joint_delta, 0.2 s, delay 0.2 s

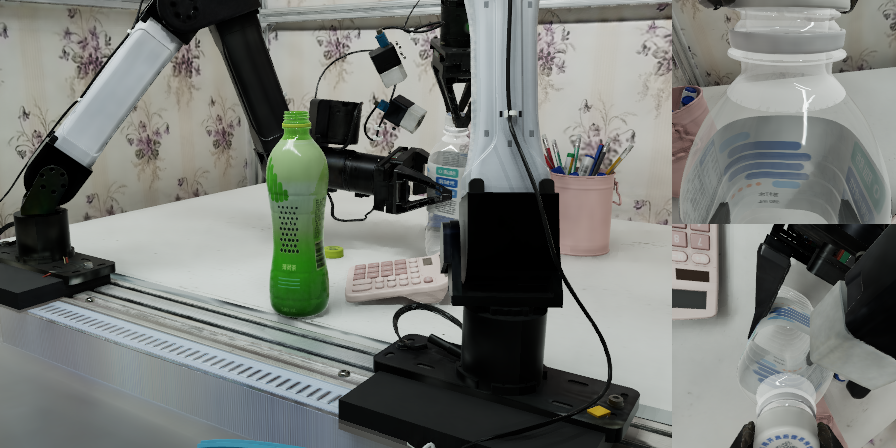R joints 30 110 110 -79 1 -98, 344 -106 203, 18 10 -98, 77 61 20, 29. L joints -35 130 59 64 45 15, 357 -88 105, 18 -98 -8, -97 -16 -18, 53. Camera -490 -482 265, 80 55 -22, 56 -83 0

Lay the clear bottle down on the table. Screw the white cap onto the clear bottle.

R498507477513501921489 L500500500500499499493
